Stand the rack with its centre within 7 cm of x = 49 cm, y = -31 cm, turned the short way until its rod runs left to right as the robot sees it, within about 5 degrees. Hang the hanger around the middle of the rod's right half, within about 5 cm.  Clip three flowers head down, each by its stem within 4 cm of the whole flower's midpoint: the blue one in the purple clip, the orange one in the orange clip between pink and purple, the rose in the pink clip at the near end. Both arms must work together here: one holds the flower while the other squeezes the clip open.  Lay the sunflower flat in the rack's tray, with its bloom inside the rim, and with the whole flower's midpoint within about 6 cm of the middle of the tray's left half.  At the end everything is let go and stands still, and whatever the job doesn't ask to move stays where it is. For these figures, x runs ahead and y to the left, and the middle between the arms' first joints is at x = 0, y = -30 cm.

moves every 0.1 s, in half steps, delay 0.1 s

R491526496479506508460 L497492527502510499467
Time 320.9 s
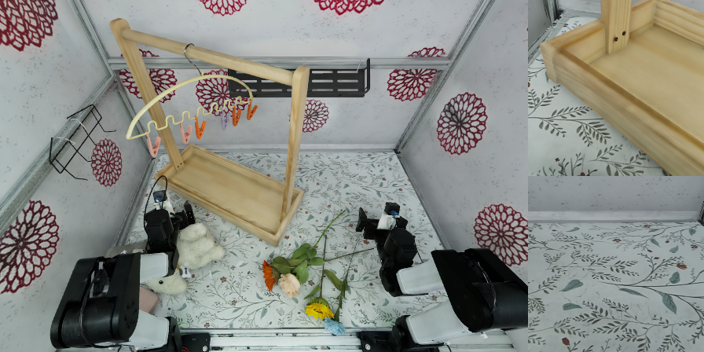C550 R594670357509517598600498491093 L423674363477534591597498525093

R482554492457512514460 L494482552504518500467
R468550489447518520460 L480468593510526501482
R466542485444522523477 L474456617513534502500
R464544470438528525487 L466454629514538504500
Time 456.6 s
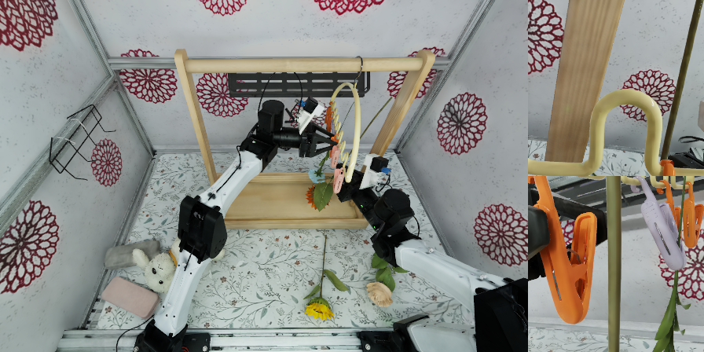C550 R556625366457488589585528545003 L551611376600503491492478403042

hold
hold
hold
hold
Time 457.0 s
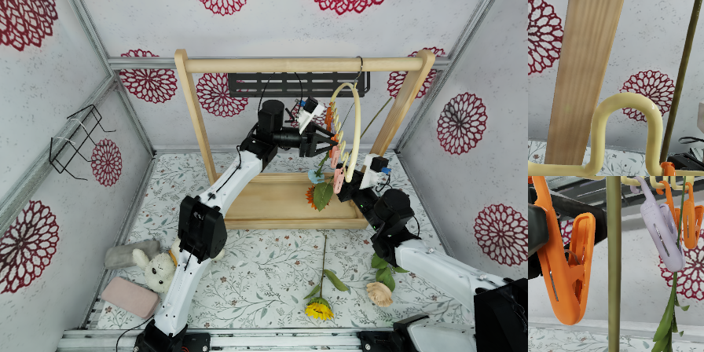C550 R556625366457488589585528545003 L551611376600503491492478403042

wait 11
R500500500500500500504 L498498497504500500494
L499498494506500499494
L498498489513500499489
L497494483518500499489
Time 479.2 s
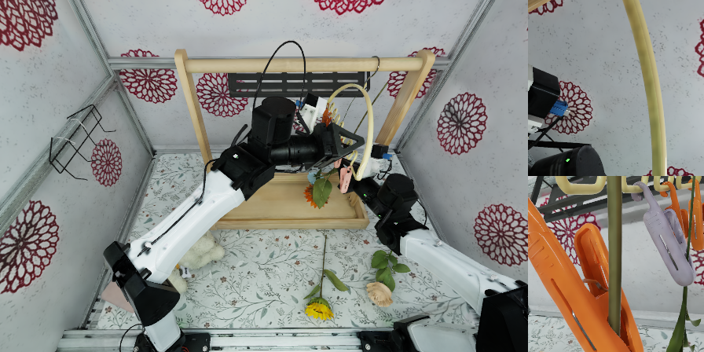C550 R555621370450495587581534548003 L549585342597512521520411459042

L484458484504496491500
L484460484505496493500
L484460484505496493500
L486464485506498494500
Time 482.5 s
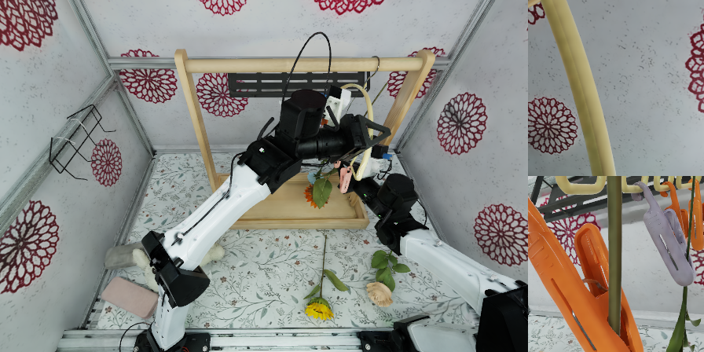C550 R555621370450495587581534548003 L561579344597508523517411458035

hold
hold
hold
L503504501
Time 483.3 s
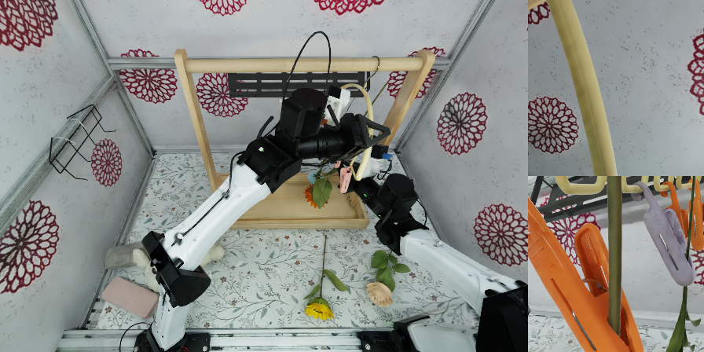C550 R555621370450495587581534548003 L561580344597509524518410460035

hold
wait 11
L499498498502500499465
L499496498502500499465
L499498498502500499487
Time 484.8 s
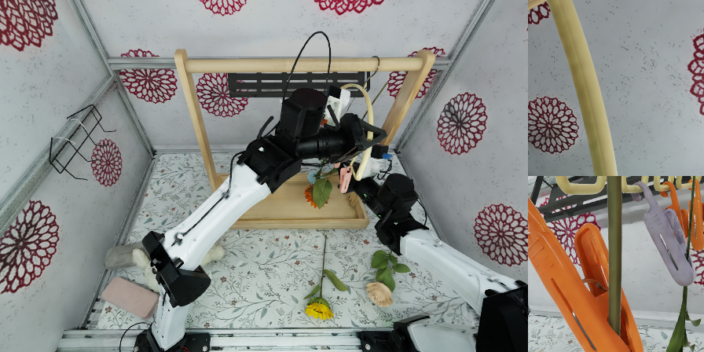C550 R555621369449495586580534549003 L561579345597509524518411459006

L499498498499502498495
L501498497499502498495
L499498498500500500495
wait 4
R500500500501502502528
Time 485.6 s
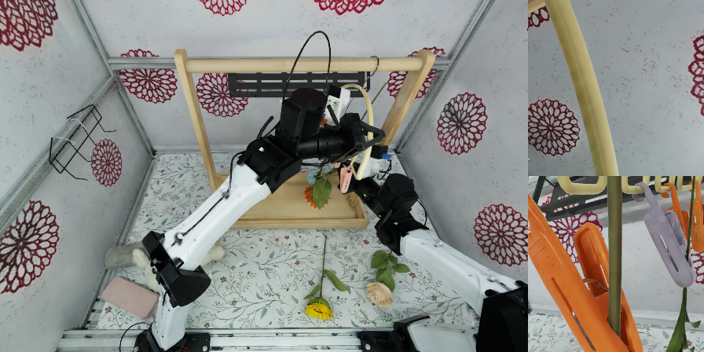C550 R555621369449495586580534549003 L561579345597508524518411459006

R500500500499502503528
R501500502499502503517
hold
hold
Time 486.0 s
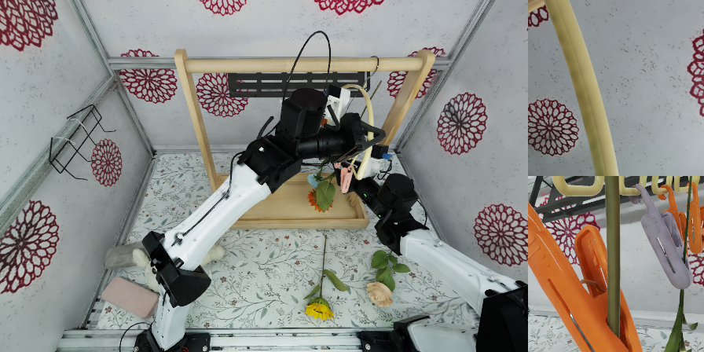C550 R555621370450495587581534548030 L561579344597508524518411459006

hold
hold
hold
R508502482500498500500 L499496498501502497495
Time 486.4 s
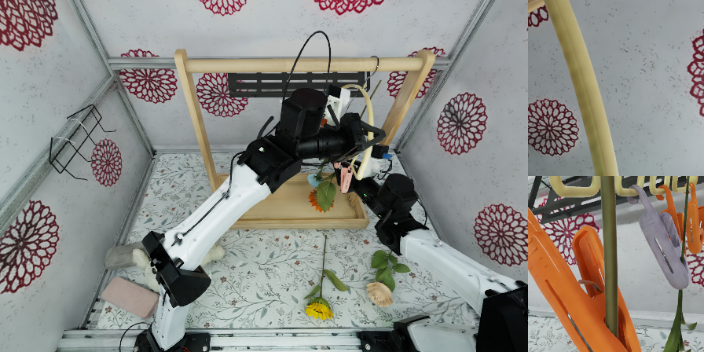C550 R555621370451495587581535548030 L561579344597508524518411459006

R516504465 L497490499501502495495
R530510448499496498500 L493484500501502490495
R541510443 L490476499501502486495
R553532452487500498500 L484474496501502481495
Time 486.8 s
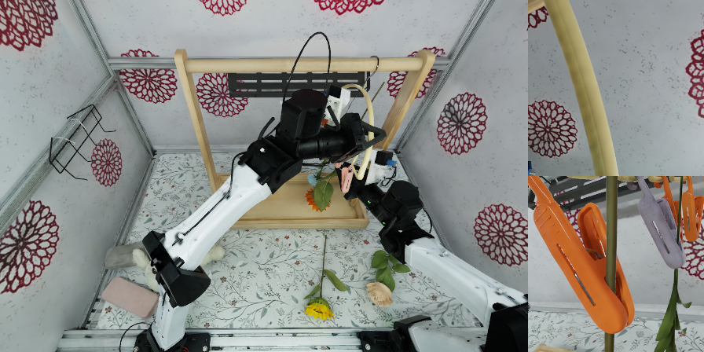C550 R560623363452495587581535547030 L562579345597506524516410459006

R556556460473502497500 L477470493501502478495
R552576474453508495500 L471472494500502477495
R550588482440514493500 L468472498499502475495
R544592481432518491500 L469476499499502475495
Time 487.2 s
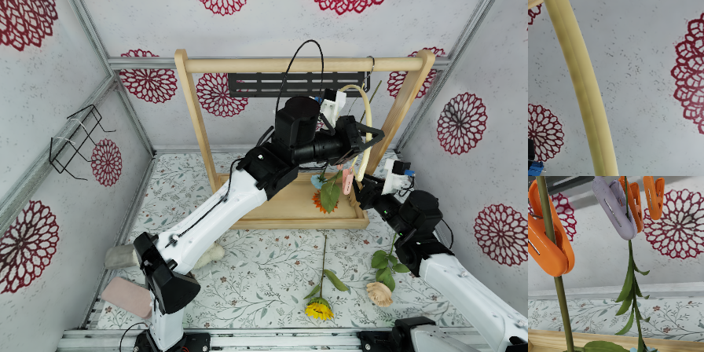C550 R569631359457510590584540536030 L559579344597498524508409460006

R548580479432520491500 L469478499500502477495
R553570471434522490500 L472482500500500479495
R559568463434524490500 L473484502499500482495
R562572455434526490500 L478490501497500488495
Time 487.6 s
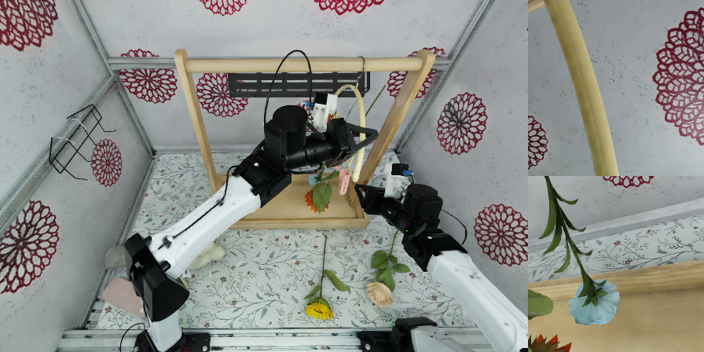C550 R575640359466536587588544517030 L557578344597491524501408460006

R561574450434526490500 L480494502497500490495
R564578446434526490500 L485498502497500495495
R564578444432526491500 L488502503
R565576436432526491500 L489500502
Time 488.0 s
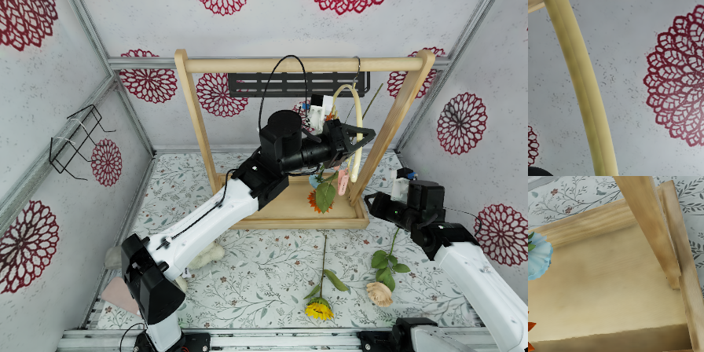C550 R585651353481565574591540489030 L556578344596487523497408460006

R563570433434526490500 L489502504
R560564428434524490500 L488500503
R559560423432524491500 L489500502
R558550422432524491500 L488502503
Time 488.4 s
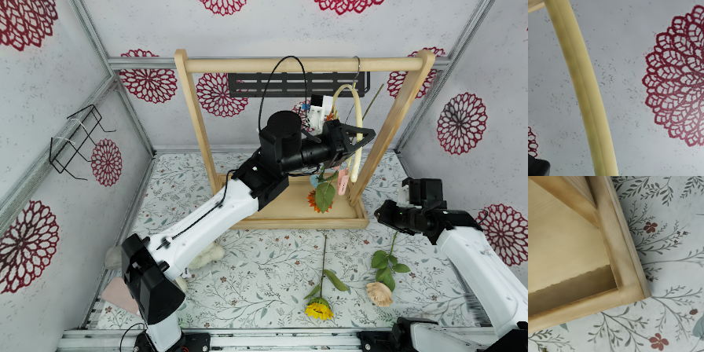C550 R594660348491583555590530468030 L556578344596486523497408460006

R556544418433524493500 L489502502
R553536420436522494500 L490500503
R551532421439522494500 L495502503
R540530437451516496500 L499504503
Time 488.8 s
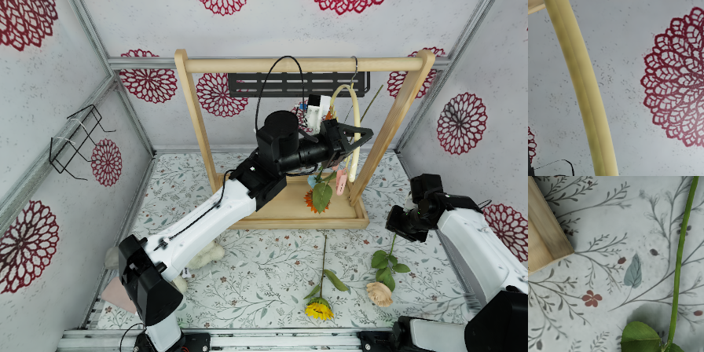C550 R603668340500596528586514451030 L554578344596486523496408461006

R529528451463512496500
R515516466476506498500
R507506477484504500500
R503500482489502502500
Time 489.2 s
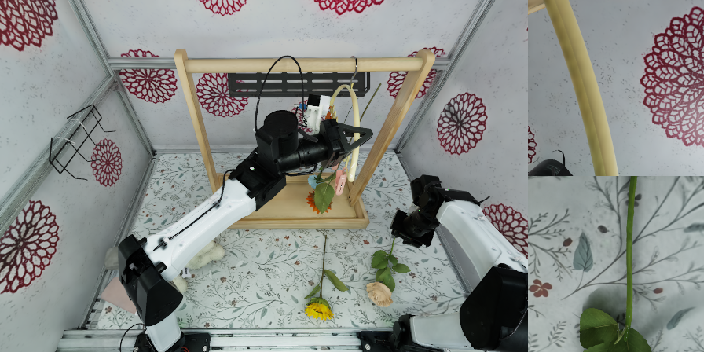C550 R607673336503599513583505444030 L554578344596486523496408461006

R503498485491502501500
R503498485491502501500
R503498485491502501500
R502498487494502501500
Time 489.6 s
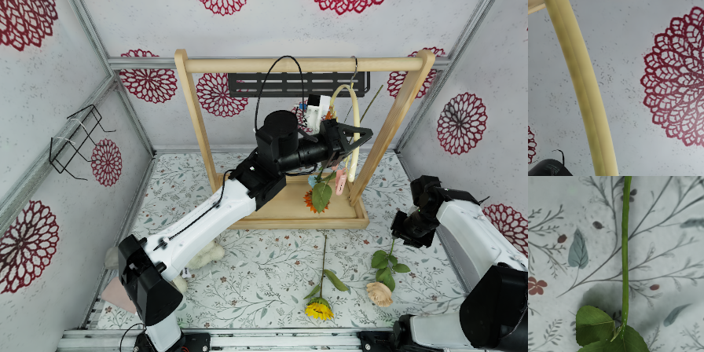C550 R607673335503599512583504444030 L554578344596486523496408461006

R500498493
R500498496
hold
hold
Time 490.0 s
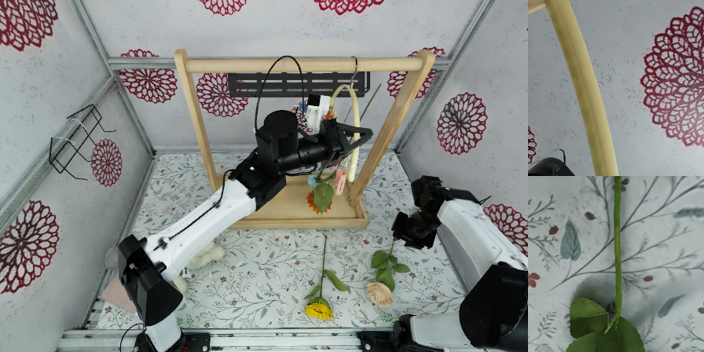C550 R608673333503600509582503443030 L554578344596486523496408461006

hold
hold
hold
hold
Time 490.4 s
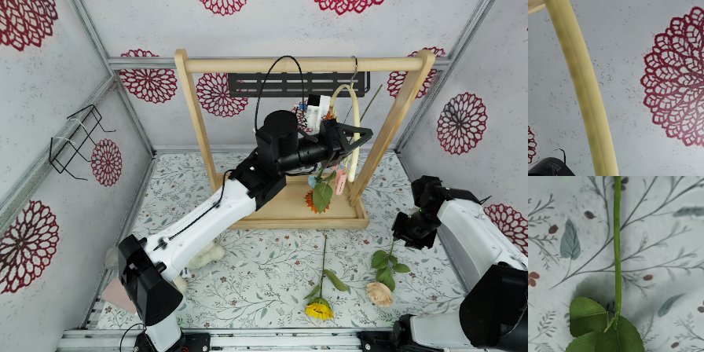C550 R608673333503600509582503443030 L554578344596486523496408461006

hold
hold
hold
hold
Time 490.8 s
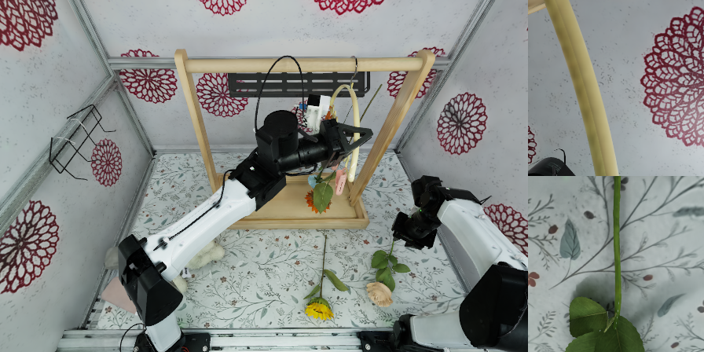C550 R608673333503600509582503443030 L554578344596486523496408461006

hold
hold
hold
hold
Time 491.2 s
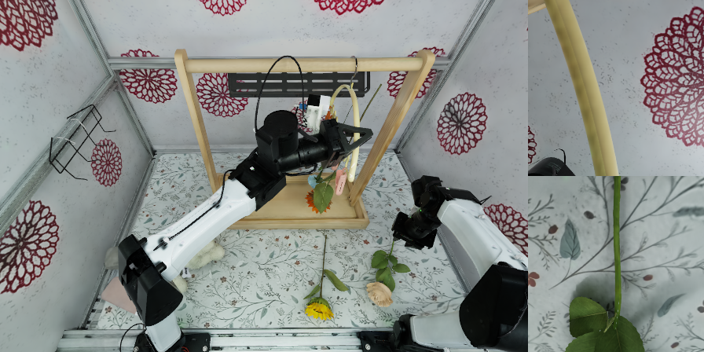C550 R608673333503600509582503443030 L554578344596486523496408461006

hold
hold
hold
hold
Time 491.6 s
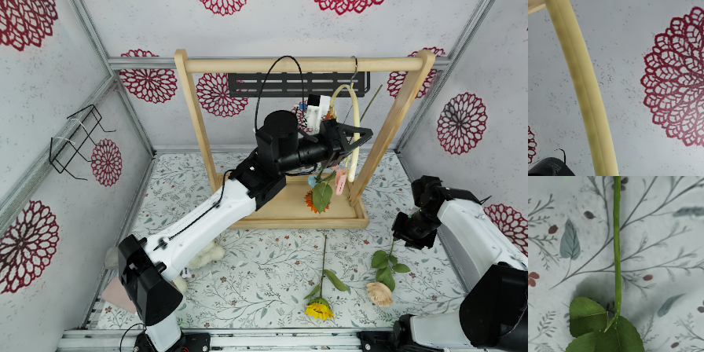C550 R608673333503600509582503443030 L554578344596486523496408461006

hold
hold
hold
hold
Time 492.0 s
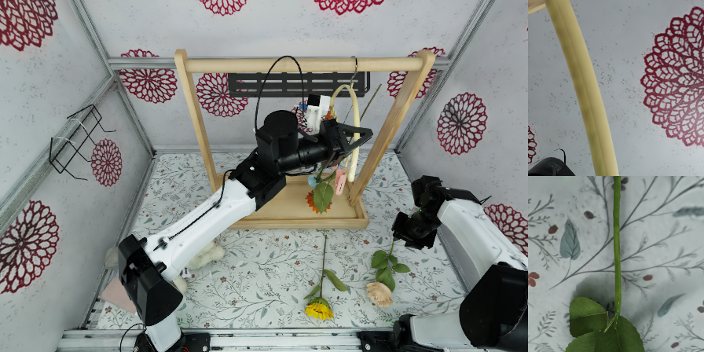C550 R608673333503600509582503443030 L554578344596486523496408461006

hold
hold
hold
hold
